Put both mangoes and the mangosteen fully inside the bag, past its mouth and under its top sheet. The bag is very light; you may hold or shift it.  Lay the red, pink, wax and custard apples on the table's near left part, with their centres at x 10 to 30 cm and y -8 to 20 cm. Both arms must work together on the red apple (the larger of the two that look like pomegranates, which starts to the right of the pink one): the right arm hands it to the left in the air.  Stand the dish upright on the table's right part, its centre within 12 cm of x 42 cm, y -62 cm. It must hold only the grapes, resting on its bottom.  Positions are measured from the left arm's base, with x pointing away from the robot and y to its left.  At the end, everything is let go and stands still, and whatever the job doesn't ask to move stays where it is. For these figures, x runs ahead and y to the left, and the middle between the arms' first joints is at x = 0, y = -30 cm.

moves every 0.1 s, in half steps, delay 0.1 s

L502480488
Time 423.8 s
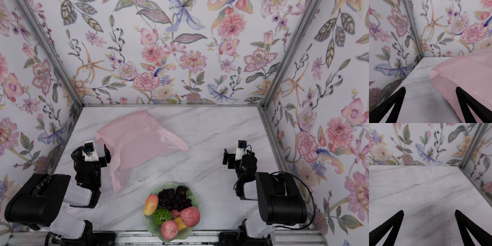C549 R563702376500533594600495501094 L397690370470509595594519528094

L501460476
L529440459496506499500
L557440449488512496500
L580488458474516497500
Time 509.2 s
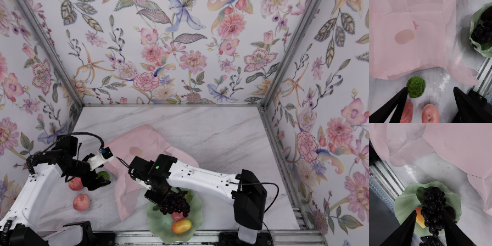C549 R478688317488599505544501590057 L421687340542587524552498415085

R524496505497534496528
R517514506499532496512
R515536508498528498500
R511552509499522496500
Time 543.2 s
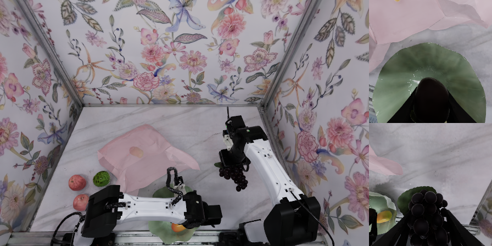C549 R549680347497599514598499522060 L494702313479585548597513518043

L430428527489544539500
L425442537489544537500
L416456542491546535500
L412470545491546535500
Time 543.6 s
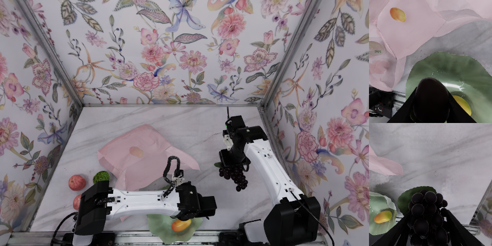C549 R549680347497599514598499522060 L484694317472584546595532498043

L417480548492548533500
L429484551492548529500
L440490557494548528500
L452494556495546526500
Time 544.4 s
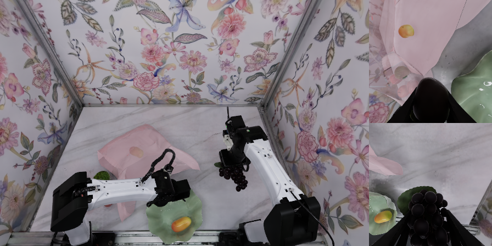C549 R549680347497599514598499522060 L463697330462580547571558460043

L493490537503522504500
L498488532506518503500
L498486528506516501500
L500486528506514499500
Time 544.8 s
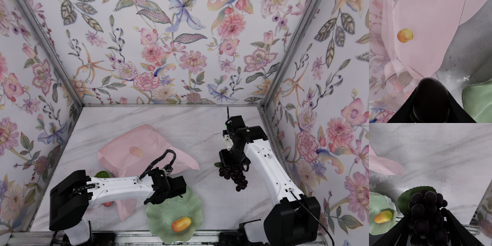C549 R549680347497599514598499522060 L460699334461579548563561452043

L498486528506512499500
L498484528506510499500
L499484526508510499500
L501482520508508497500
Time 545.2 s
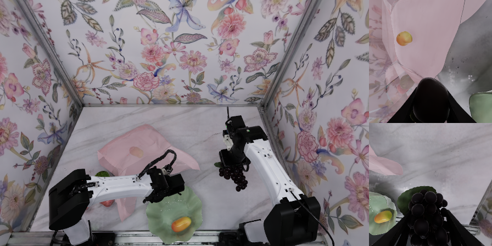C549 R549680347497599514598499522060 L459701336461578549559562448043

L504480517509504495500
L506476515509502493500
L506476515509502493500
L506476515509500493500
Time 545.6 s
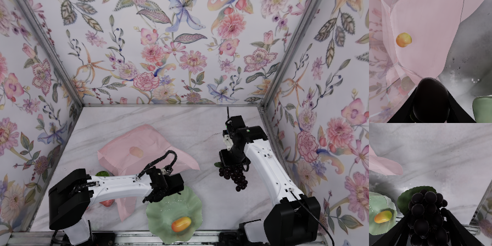C549 R549680347497599514598499522060 L459701337461578549556562446043

L506476513509500491500
L507478511509500493500
L507482509507500493500
L505490507
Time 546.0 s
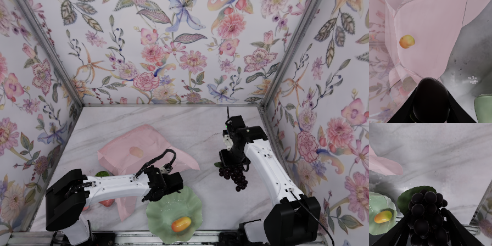C549 R549680347497599514598499522060 L459699338463577552558563448043

L504496502
L504498502
L504498501
L504498501
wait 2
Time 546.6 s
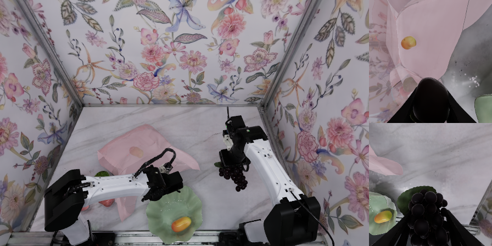C549 R549680347497599514598499522060 L459698338464577553558563449043

hold
hold
hold
L495510509504496499500
L488518519509490495500
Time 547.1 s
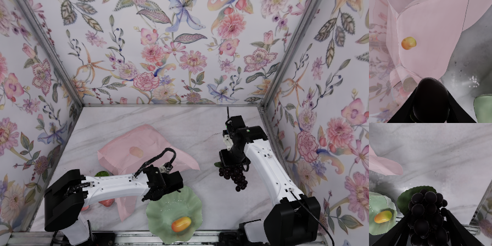C549 R549680347497599514598499522057 L459698338464577553559563449043

R500500500500500500486 L475536535515480492500
R500500500500500500486 L462552546519472490500
R500500500500500500486 L455560555524466489500
R500500500500500500486 L456562559528466487500
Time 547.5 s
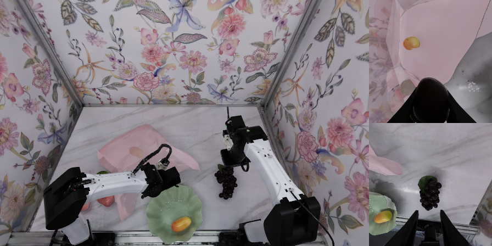C549 R549680347497599514598499522038 L456701344463575555566562459043

R500500500500502500486 L458552561530468490500
R500500500500500500486 L456538559531472492500
R500500500500500500486 L458524561533474494500
R500500500500500500488 L456520557533476496500
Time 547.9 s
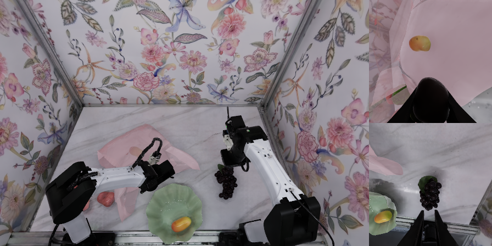C549 R549680347497599514598499522017 L449706353458570558575562479043

R500500500500500500491 L469520540524482499500
R500500500500500500494 L470522532520486501500
L472522527518488500500
L468522526516488502500
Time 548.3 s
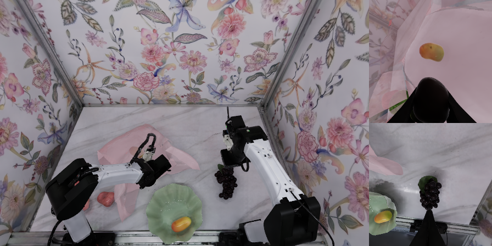C549 R549680347497599514598499522000 L445706359455563563579562494043

L471524522512490504500
L480524514507492505500
L483526508503496506500
L481528506499498506500
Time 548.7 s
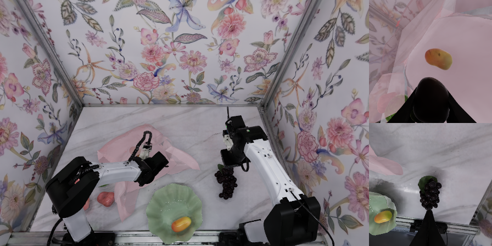C549 R549680347497599514598499522000 L442706363453559565580560503043

L479528507499498506500
L477530507497498506500
L479530507497500508500
L483530504497500508500
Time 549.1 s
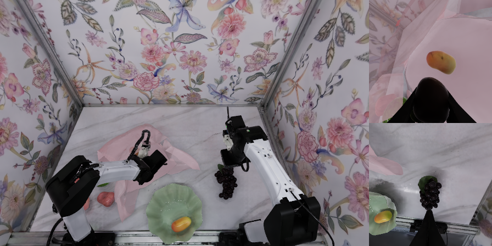C549 R549680347497599514598499522000 L440707365452559566580560505043

L486530498495502507500
L489528495495502507500
L489528493495500507529
L489526493495500507529
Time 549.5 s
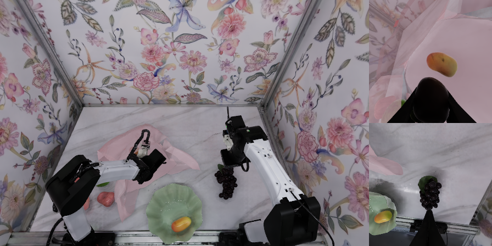C549 R549680347497599514598499522000 L440707367452558566580560505049

L489526493495500505516
L491522493495500505500
L493514495
L498506500
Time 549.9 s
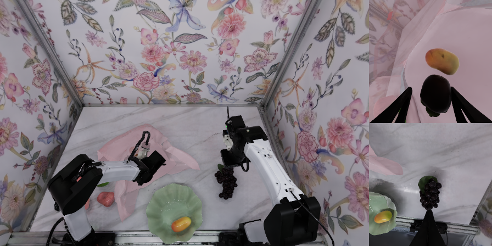C549 R549680347497599514598499522000 L438710366451558565579562504071

hold
hold
hold
hold
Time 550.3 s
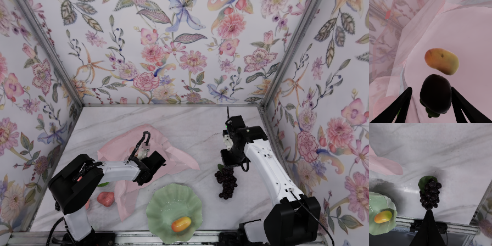C549 R549680347497599514598499522000 L438710366451558565578562504071

R502510482502506500540 L508502487492502499500
R502520466504512501540 L517504474486506498500
R505530446506520501540 L529506461476510497500
R506532440508524501540 L540506453471514492500
R505534442512526500540 L551502450469514488500
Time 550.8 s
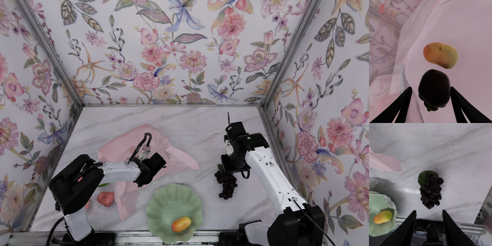C549 R549683341497599515599500517058 L439711363450560562576565498071

R507536444512528500527 L553502448466514484500
R508534451510526499511 L554502442464514483500
R510532457510528499500 L552504438462514483500
R509522477506520499500 L551504434460514483500
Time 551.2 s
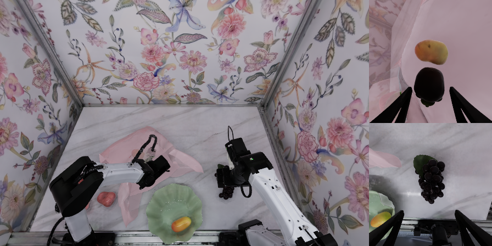C549 R549688331498598520600500506093 L444711358455568558576563485071

R507516491504514497500 L551504432458512482500
R506508501502510496500 L547494435459514487500
R506510501502506496500 L544486437461516489500
R506510501 L540474441465520491500
